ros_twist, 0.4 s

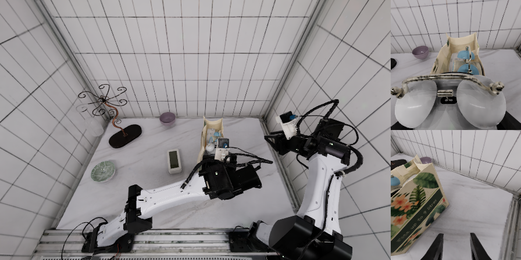R 328 -367 313, 74 44 -51, 49 -87 -2, 32. L 268 -144 278, 93 4 -37, 2 -100 -6, 78. Camera -54 -59 800, 65 0 -76, 0 -100 0

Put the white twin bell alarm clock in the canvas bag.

right_twist: {linear: {x: 0.000, y: 0.000, z: 0.000}, angular: {x: 0.00, y: 0.00, z: 0.00}}
right_gripper: {position: 0.033}
left_twist: {linear: {x: 0.001, y: 0.001, z: 0.002}, angular: {x: 0.00, y: 0.00, z: 0.00}}
left_gripper: {position: 0.093}
